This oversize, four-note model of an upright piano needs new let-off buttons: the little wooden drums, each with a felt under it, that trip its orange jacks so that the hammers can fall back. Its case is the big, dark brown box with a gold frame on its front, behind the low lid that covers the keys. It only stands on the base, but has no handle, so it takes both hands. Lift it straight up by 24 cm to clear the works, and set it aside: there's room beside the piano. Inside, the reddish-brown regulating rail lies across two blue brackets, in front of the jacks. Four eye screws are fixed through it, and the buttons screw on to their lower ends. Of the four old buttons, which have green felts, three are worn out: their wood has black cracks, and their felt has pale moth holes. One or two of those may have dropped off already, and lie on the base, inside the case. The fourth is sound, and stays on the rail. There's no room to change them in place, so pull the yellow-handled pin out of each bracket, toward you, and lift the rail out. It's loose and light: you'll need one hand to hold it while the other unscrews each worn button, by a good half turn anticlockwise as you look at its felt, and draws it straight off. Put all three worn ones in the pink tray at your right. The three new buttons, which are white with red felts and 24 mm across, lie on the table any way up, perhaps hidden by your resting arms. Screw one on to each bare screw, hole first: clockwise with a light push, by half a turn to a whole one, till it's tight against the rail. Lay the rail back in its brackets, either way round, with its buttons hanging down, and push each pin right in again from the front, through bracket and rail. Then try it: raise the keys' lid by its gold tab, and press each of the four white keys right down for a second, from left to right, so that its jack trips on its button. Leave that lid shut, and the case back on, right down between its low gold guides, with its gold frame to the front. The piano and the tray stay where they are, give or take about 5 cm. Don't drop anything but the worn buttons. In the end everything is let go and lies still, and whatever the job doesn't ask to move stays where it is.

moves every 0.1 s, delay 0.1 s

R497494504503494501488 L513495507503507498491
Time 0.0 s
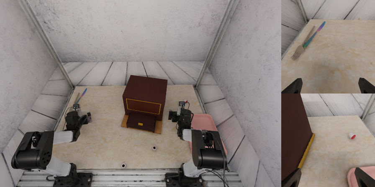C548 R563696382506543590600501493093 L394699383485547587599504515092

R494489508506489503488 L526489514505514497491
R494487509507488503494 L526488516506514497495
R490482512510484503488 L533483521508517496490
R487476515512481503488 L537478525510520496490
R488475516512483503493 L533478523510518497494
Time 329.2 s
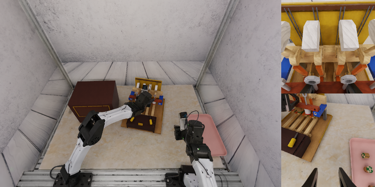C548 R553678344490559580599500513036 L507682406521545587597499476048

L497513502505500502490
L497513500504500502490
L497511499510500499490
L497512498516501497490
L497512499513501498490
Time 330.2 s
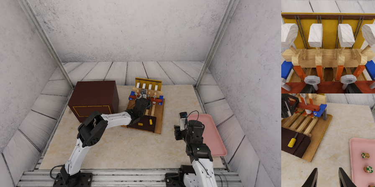C548 R553678344490559580599500513036 L507683406525526593597495476048

L498510500500499507490
L498507500500500506490
L498507500500499505490
L498506500500499505490
L498504500500500504490
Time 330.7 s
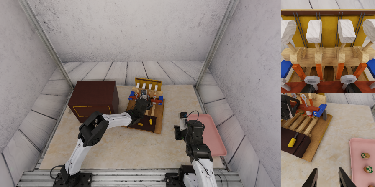C548 R553678344490559580599500513036 L507685406524526594597499476048

L498503500
L498502500
L498502500
L498502500
L498502500
L498502500
L498502500
L498502500
L498502500
L498502500
L498502500499500502514
L498502500499500501511
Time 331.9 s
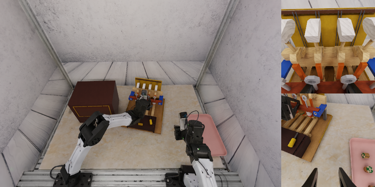C548 R553678344490559580599500513036 L507685406524526594597499476049

L498502500499500502509
L498501501
L498501501
L498501501
L500497500499499497514
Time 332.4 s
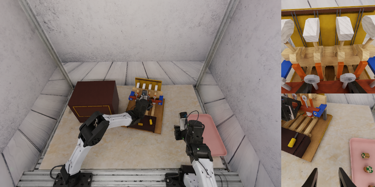C548 R553678344490559580599500513036 L507685406524526594597501475058

L502493500498498496514
L499488488498498496508
L496482476499498496500
R486502503500501500500 L491478466500499496494
R472504506 L491474463501500496494
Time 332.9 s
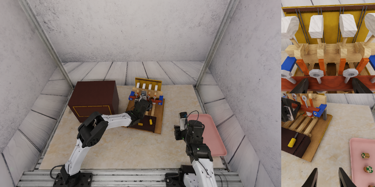C548 R552678343490560580599500513036 L503688401519532593598503479069

R462506509500503500500 L495464465504501493500
R467507513501509500500 L498436469510502486485
R486503513502513501500 L507419482514502481485
R501498512504513501500 L513418495516501479492
R511493510505512502500 L519427503515501480500
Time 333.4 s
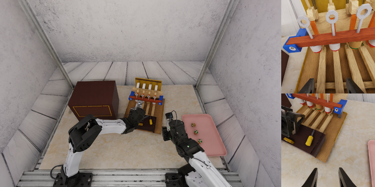C548 R536682345487563577598499517036 L494693389515541590597512478052

R495496511504509502500 L510435492513502482500
R478500512503508502500 L502433480513502482500
R464503513502507501500 L495433470510504482492
R477498513503508502500 L504428480512504480492
R478489517506510504500 L505431481510505480495
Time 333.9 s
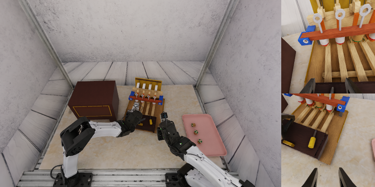C548 R527688346491566574599496516036 L487691380515543589597513478044

R475483519508511505500 L503440479507506482500
R466490524508509505500 L499452472501510485500
R465500527506508504500 L501455472497512486500
R476502525506509504500 L508456479498512485500
R484503529507507506500 L508463479495514486500
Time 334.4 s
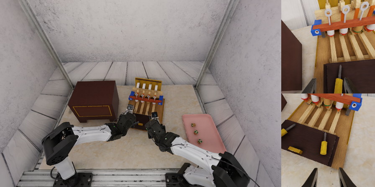C548 R517692352497566575599494510036 L479688370519551584595511471044

R489505533508506507500 L506471477492515488500
R494504529507504506500 L508469483495513487500
R497500520505503504500 L511473488496512487495
R497495511504501503500 L515477492496512487495
R498495506503500502500 L516479495498511487500
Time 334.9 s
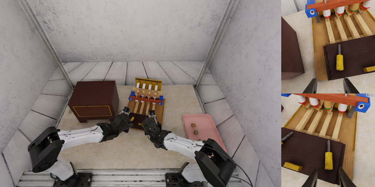C548 R515695359497561579600499505036 L473694362524567570591508460040

R499498505 L521475503502509486500
R500499504 L527470510507508484500
R500500503 L531467515509506484500
R501501502 L531468518510505484500
R501501502 L531468519511505484500
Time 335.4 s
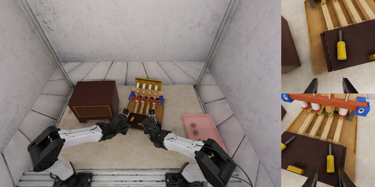C548 R514694360496560580600500505036 L472700360525574562590506456040

L532465520512505483500
L533463521513504483500
L533463521513504483500
L532462519513504484500
L531459518513504484500
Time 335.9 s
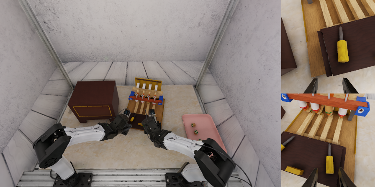C548 R514694360496560580600499505036 L473704362526575562590505456040

L530456518513504483500
L529456517513504483500
L529456517513504484500
L529457516513504484500
L527459515512503485500
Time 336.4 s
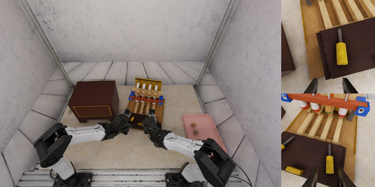C548 R514694360496560580600499505036 L474703363528573562589504455040

L524461514511503486500
L520465513510502488500
L515471510508501491500
L509482507505500494500
L504493503503500497500
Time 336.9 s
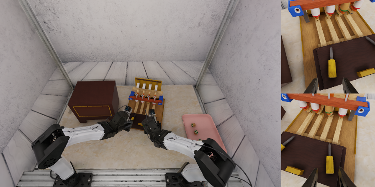C548 R514694360496560580600499505036 L480693366538563568588498453040

hold
L499503499
L498504499
L497505498
L497506498
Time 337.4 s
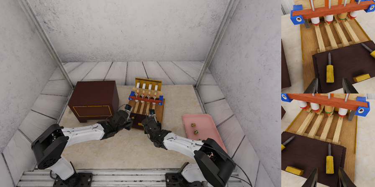C548 R514694360496560580600499505036 L481692367539561569588497453040

L497505498
L497505498
L498504499
L498503499
L499502499
hold
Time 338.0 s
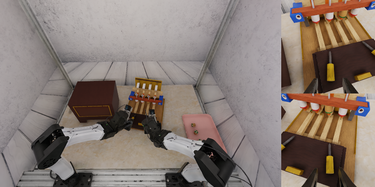C548 R514694360496560580600499505036 L480693366538562568588497453040

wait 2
R500507507 L503508504
R499514515 L507516509
R499517519 L509521512
R496514520 L511524515
R494503515503498503500 L510513512
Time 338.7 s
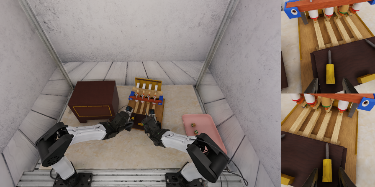C548 R516701364499563578600497504036 L481699367537564567588498453040

R494497510504498503500 L509501510
R496497504502498501500 L508494509502499497500
R497497502 L506496508
R498498502501499500492 L506497508501499498492
R498498502501499501492 L505498507501499498492
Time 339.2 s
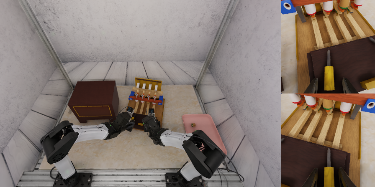C548 R515701366497561579600499505033 L483700368538563568588498453036

R498498502501499501484 L504499506500499499484
R499499501501500501484 L502500504500499499484
R500500501500500500485 L500500502500500500484
R500501500500500500489 L499501501500500500488
R500501500500500500490 L499501500500500500490
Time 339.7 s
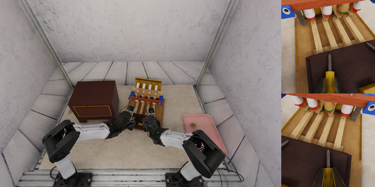C548 R514700367496560580600500506014 L484699370538562568588498453014

R501501500500500500494 L499501500499500500490
R501501499500500500494 L499501499499500500495
R501501499499500500494 L500501499500500500495
R505488500501503500490 L497489502501498500494
R509475502502506499490 L493476506502495499490
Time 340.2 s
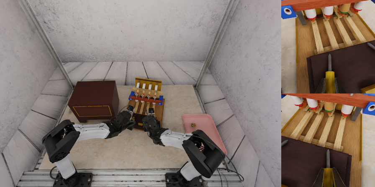C548 R514700367496560580600500506014 L484699370538562568588498453014

R519471505506512499490 L485471514505489498490
R528468509509518500490 L477468522509483497490
R525479507508516500490 L479473518508485497490
R526484509507516500490 L480477520508486497490
R524484511507515500490 L484476521508487497490
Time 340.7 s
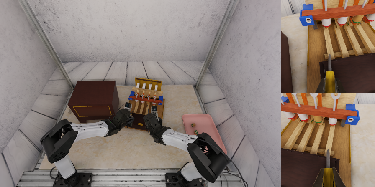C548 R520694369506555583600499494014 L478695376529560575594499465014

R524484513508515500490 L486475523509487496490
R518484512507513501490 L489478520508489497490
R512486513506509501490 L494485517506492498490
R508489514505507501490 L497492515504495499490
R506491514504505501490 L499496514503497499490
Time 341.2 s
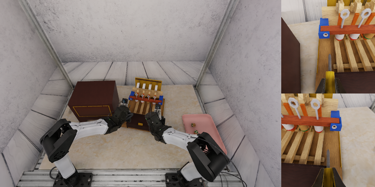C548 R526691372516552584598498483014 L476690382523553582597498475014

R505491513504504501490 L499497512502498500490
R504491513504503501490 L500496511
R502490513504503501490 L501494512
R501491513503502500490 L501495511
R500492510 L501497508
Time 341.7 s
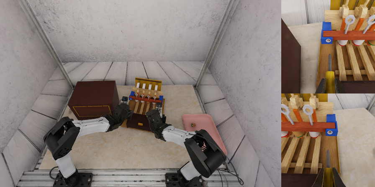C548 R528691376518551584598499479014 L475690387521552583597497477014

R500492507 L501498504
R499493505 L502498501
R499493504 L502497501
R499493504 L502497501
R499493504 L502497501
R499494503 L502497501
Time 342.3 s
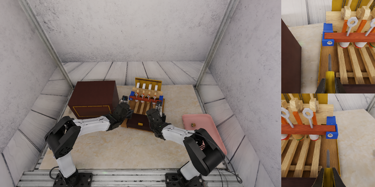C548 R528690377519550585598499479014 L475690388521552583597498477014

R500496502 L501498501
hold
hold
hold
R503499505 L501501504
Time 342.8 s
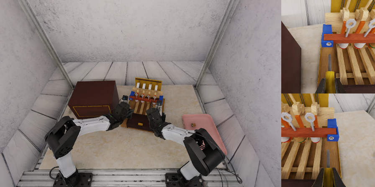C548 R528689378518549585598500479014 L476689388521552583597498477014

R504499508 L501501507
R505499510 L501502510
R503500507500500501490 L500502508
R500500507 L500501507
R498501507 L501500507
R498501509 L501500508
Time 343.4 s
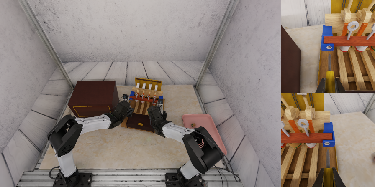C548 R531689381521548585597499476014 L476690391521552583597498477014

R498501508 L501501508
R497501505 L500502504
R495501503 L500502502
R495502501
R495502500
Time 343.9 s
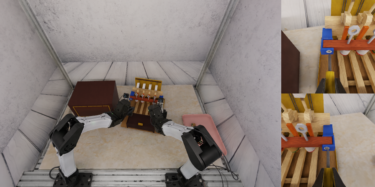C548 R531689383521548585597499476014 L477690393521552583597498477014

R496502500
R496502500
R497502500
R498501500
hold
hold
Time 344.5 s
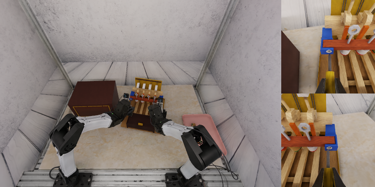C548 R530689383519549585598500478014 L477690393521552583597498477014

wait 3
R501501501 L499498500
R502502502 L498495500499499500490
R502502502 L498495500
L498497499
L498499498
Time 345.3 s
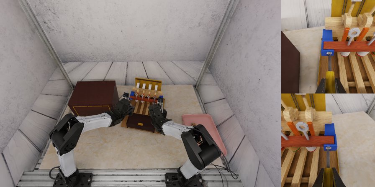C548 R531690384519549585597500478014 L477689394521552583597498477014

L498499498
L498499498
L498499498
L499498499
L499497499
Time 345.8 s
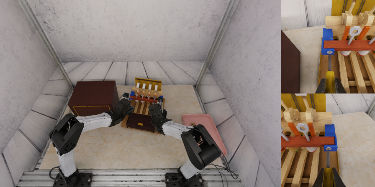C548 R531689384519549585598500478014 L476690393520553582597499477014

L499497499
L499496500
L499496500
L500496500
L500496500
L500493500
L500491500501499500490
L500491500
L501492500
